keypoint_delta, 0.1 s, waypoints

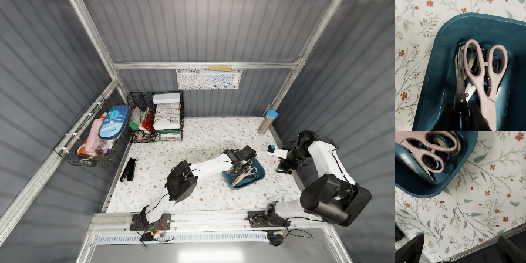R 457 663 302, -15 98 9, 52 0 86, 89. L 254 717 318, 42 86 28, 54 1 -84, 20. Camera 798, -1 77 63, 100 1 0

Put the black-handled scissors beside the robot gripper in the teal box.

R500499500499501496503500504 L500533501492499515514500481
